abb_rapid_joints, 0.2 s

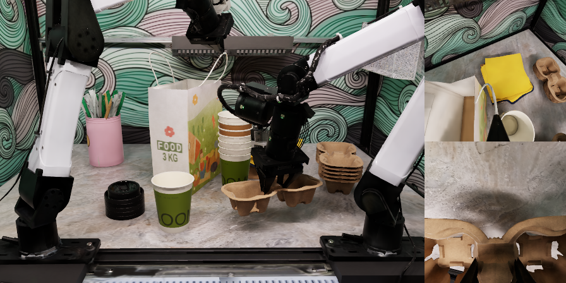R joints 59 70 41 -50 10 39, 139 -132 85, 26 7 -96, 31 -95 1, 36. L joints -46 108 126 -58 -14 -13, 370 -29 360, 67 -37 -64, -47 -88 2, 0. Camera -586 6 403, 96 -1 -28, -1 -100 0
T_ROB_R: MoveAbsJ [58.9,70.0,40.8,-49.9,10.1,39.5], vmax, fine, tool0;
T_ROB_R: g_MoveTo 36.0;
T_ROB_L: MoveAbsJ [-46.2,108.4,125.6,-58.3,-13.5,-13.3], vmax, fine, tool0;
T_ROB_L: g_MoveTo 0.0;

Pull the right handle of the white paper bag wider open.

T_ROB_R: MoveAbsJ [61.8,74.5,38.9,-42.3,14.2,47.5], vmax, fine, tool0;
T_ROB_R: g_MoveTo 33.6;
T_ROB_L: MoveAbsJ [-48.2,110.4,123.2,-58.2,-16.8,-15.6], vmax, fine, tool0;
